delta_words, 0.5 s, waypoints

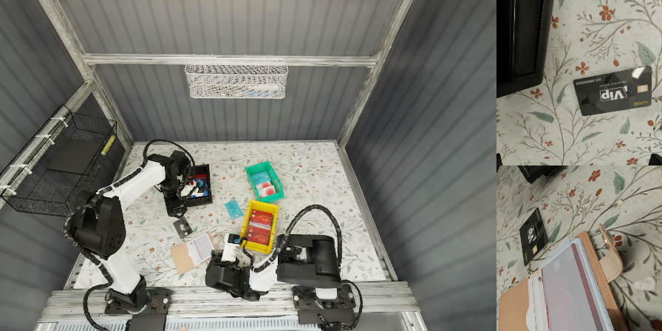R -123 833 272, -51 50 70, 76 64 11, 0. L -274 765 431, -7 100 -2, 38 1 -92, 95. Camera 871, 0 77 64, 100 0 0

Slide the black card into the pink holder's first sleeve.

R right 0 L left 11 down 41 near 51 ccw 12 open 1
